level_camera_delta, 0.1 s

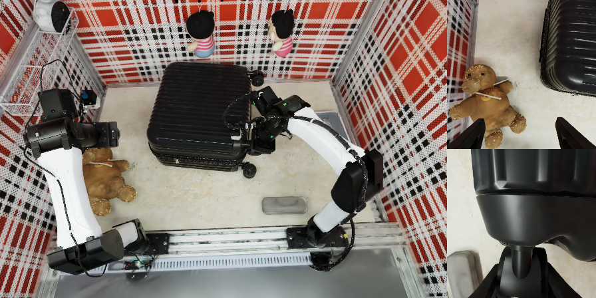R 103 751 447, -30 95 7, 7 -6 100, 47. L -350 614 407, -2 83 56, 100 0 4, 72. Camera 930, 0 86 50, 100 1 0

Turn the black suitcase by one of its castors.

R516508473494488496457 L500500500500500500501
